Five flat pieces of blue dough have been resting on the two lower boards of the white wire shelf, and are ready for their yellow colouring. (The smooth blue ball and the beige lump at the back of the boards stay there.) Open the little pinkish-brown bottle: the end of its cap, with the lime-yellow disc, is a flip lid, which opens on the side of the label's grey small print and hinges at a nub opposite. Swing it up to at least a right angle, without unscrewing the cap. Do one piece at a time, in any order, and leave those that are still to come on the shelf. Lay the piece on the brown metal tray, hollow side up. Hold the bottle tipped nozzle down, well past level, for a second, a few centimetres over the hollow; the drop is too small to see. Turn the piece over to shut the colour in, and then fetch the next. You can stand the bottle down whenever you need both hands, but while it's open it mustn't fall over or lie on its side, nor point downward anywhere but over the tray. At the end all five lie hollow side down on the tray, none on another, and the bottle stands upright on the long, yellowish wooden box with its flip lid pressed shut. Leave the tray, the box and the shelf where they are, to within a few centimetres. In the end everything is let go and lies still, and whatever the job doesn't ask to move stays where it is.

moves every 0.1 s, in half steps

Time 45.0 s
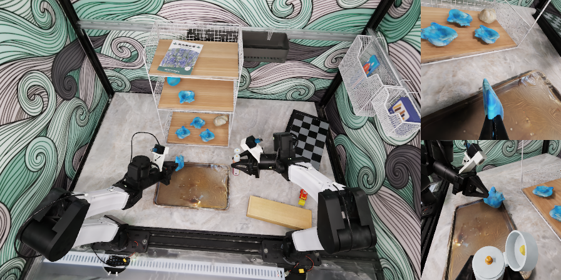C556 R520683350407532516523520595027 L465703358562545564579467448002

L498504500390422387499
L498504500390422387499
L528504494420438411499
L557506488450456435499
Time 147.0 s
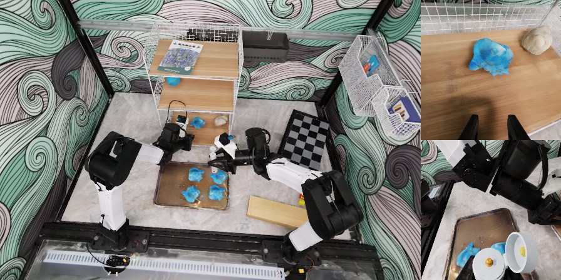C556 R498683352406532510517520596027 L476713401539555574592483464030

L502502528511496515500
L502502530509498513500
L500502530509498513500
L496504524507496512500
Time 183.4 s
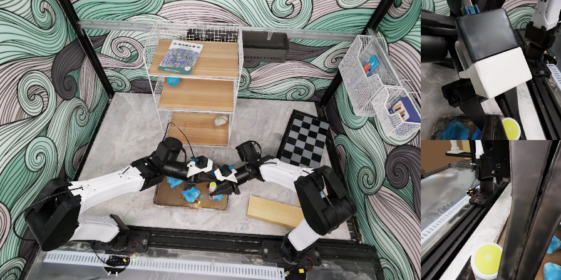C556 R498689324410525465464501593027 L504678329592537490489501401000

R500498506 L498498476494510498500
R500498506 L498498476494510498500
R500498506 L498498476494510498500
R501498508 L498498476494510498500
R501498508 L498496476494510498500
R501498508 L501496478494510498500
R501498508 L499496478494510498500
R501498508 L499496478494510498500
R501498508 L500496476494510498500
R501498508 L500496476494510498500
R501498508 L499490480494510498500
R501498508 L497484482494510498500
R501498508 L499482478494510498500
R501498508 L502482474494510498500
R501498508 L502486476496510498500
R503498510 L502490476496510498500
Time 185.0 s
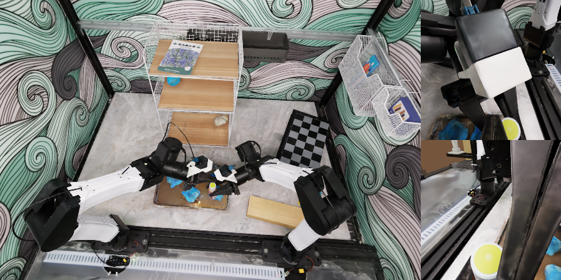C556 R498689323410524464463501593027 L503678329592537490488501401000

R503500510 L503494478496510498500
R503500510 L503498478496510498500
R503500510 L503502478496510498500
R503500510 L503506478496510498500
R503500510 L503506478496510498500
R503498510 L503506478496508498500
R503498510 L503506478494508500500
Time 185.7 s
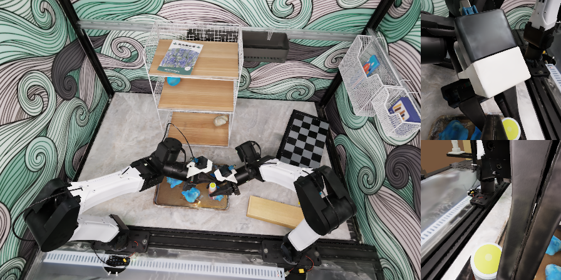C556 R498689323410525464463501593027 L503678329593536490488501401000

R503498510 L501506478494508500500
R501498512 L501504478494508500500
R501498512 L501504478494508500500
R501498512 L501504478494508500500
R503498512 L501504478494508500500
R501498512 L501504478494508500500
R501498512 L501504478494508500500
R501498512 L501504478494508500500
R503498512 L501504478494508500500
R501498512 L501504478494508500500
R501498512 L501492488494508500500
R501498512 L502480498494508500500
R501498512 L476468504494508500500
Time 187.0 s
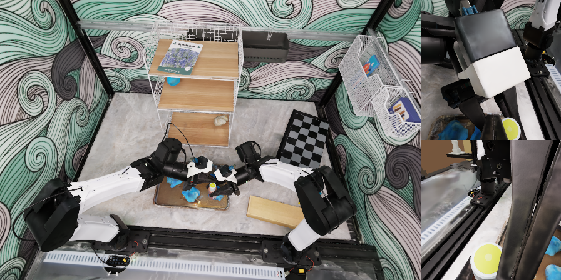C556 R498689323410524464463500593027 L503678329592537489488501401000

R503500512 L451458509494508500500
R503502512 L449460509496508498500
R530502506498518496490 L452458527502496498500
R553502488496526498490 L458460563510480499500
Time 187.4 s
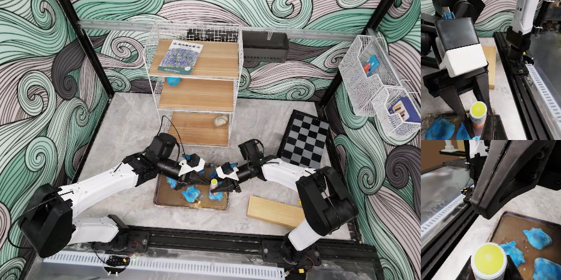C556 R500689327408526471470498595027 L497674325591535478480491402000

R572502475494534498490 L455458599514466499500
R575500477494536500490 L452454614516458501500
R559502482494530500490 L455456607518460501500
R563508482494532500490 L469464582520470503500
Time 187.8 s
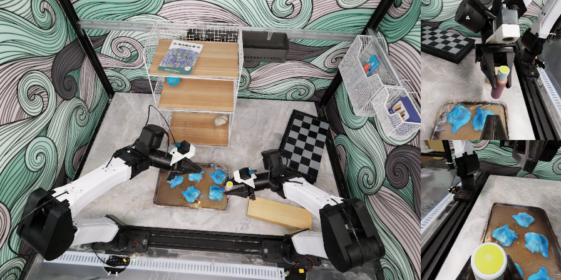C556 R513687325404525492491497600027 L490670335593534489492490401000

R569510479492534501490 L482474561518478503500
R557512478492526501490 L489478551518482503500
R559512476490526501490 L489480551520482503500
R564518472486528501490 L489480551520482503500
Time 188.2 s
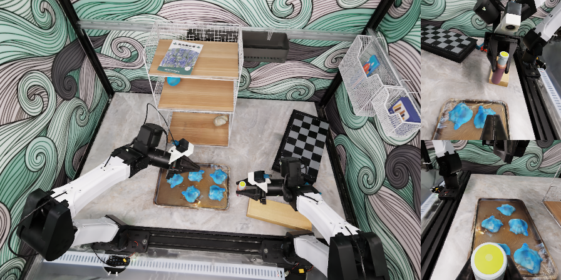C556 R524686326404525513512494599027 L490669336593534489493489401000

R556522468484524501490 L490480553520482503500
R555520460486522503490 L491482547518482503500
R559520456486524505490 L494492536514486503500
R547516457486518507490 L498500524510488503500
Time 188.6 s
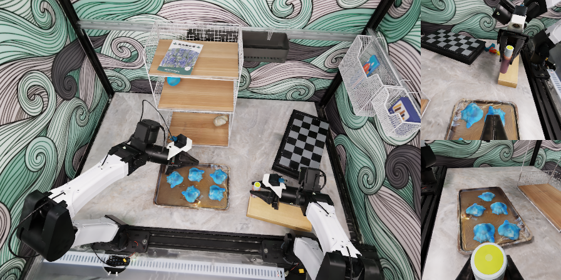C556 R538688327410528534534495594027 L489667340594535496498495400000

R533520452491512509490 L499500518508492503500
R521520454493506511490 L499500512506494502500
R524518462497510512490 L498500504
R508506467499502512490 L500498500
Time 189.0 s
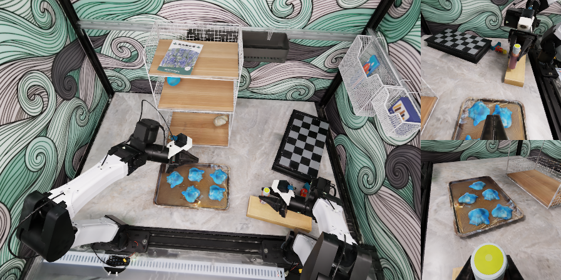C556 R545694324415530543544499590027 L489667342593536500501499400000

R490504471503496512490
R480506475505492512490 L500504498
R483510479501494512490 L500504498
R483510481497496514490 L500506496
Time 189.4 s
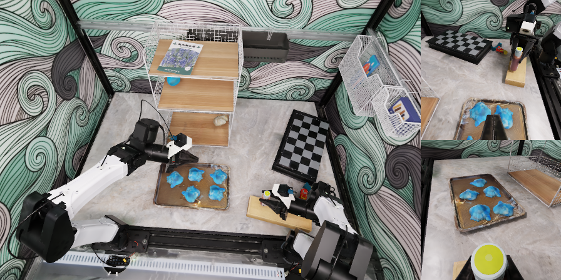C556 R545696322414530542543496590027 L489666342593536501501500400000

R483508483497498514490 L500504496
R483508483497498514490 L500504498
R485506483497498514490 L500504498
R485506485497498514490 L500504498
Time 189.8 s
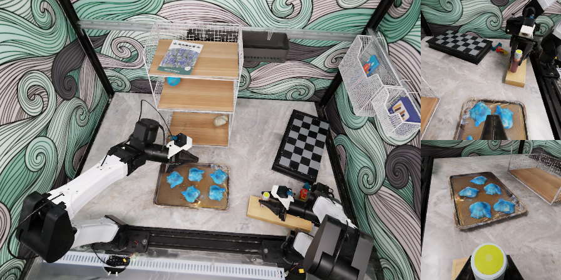C556 R545699322414530542542495590027 L489666342593536501501500400000

R485508485497498514490 L500504498
R483506483497498512490 L500504498
R485508481495496510490 L500504498
R487508481494496506490 L500504498
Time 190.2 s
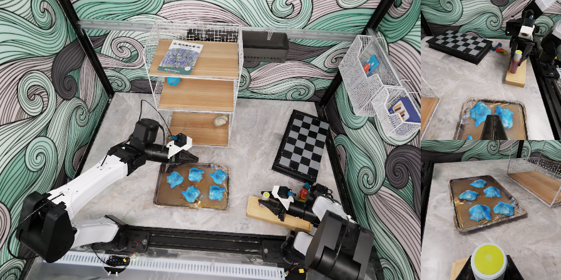C556 R545699322413526543543496590027 L489666342593536501501500400000

R487508481494496506490 L500504498
R487506481494496504490 L500504498
R487508481494496504490 L500504498
R487508483492496505490 L500504498
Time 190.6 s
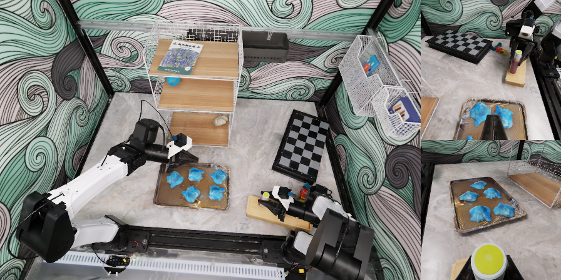C556 R545699322413524543543495590027 L489667342593536501501500400000

R489508483490498503490
R493508486490498503490
R493508488490498501490
R495508490490498501490
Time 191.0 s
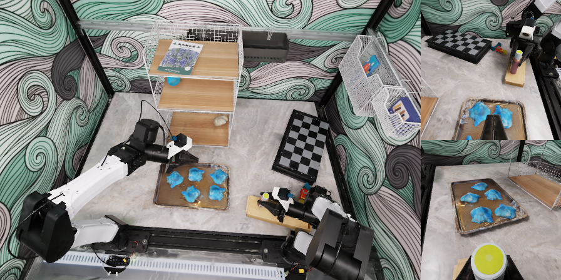C556 R544699322413523543543495590027 L489667342593536500501499400000

R495506490492498499490
R495506490492498501490
R495504492494498500490
R498504494
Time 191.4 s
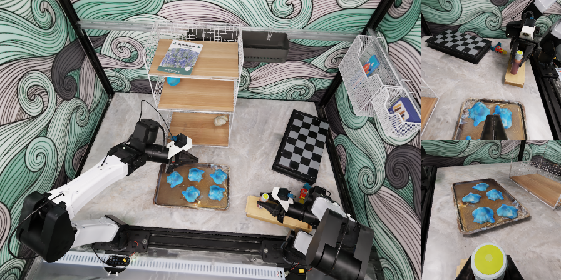C556 R544699321412523542543497590027 L489667342593536500501499400000

R500504496
R500504498
hold
hold
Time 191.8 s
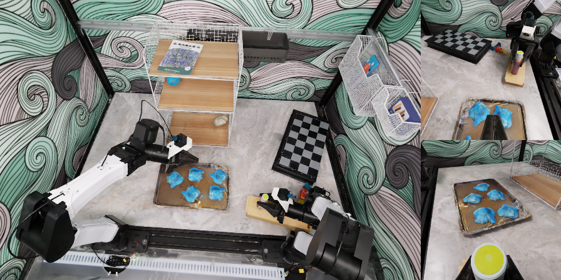C556 R544699321412523542542498591027 L489667342593536500501499400000

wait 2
R504504500498504498490
R508504499498506498490
R510504499498510498490
R510506497496510498490
R512506497498510498490
R512506497498512498490
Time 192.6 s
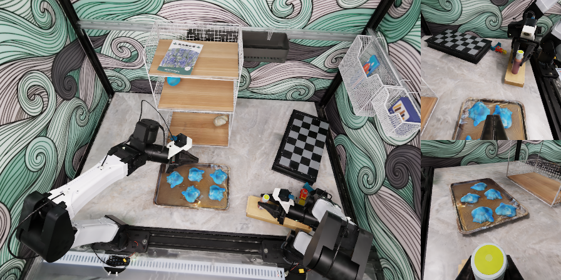C556 R545699320414523545546499589027 L489667342593536500501499400000

R514504497500512498490
R512504497502510496490
R508506497500506496490
R506504500
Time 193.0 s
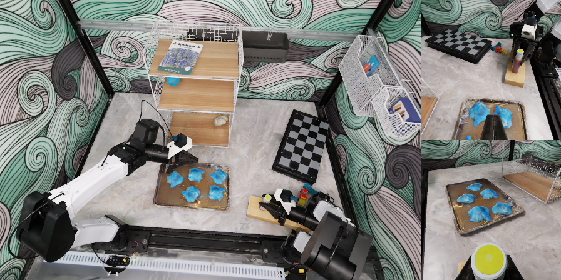C556 R546699320416523549550500586027 L489667342593536500501499400000

R504506500
R504506500
R504506500
R504506500
R504506500
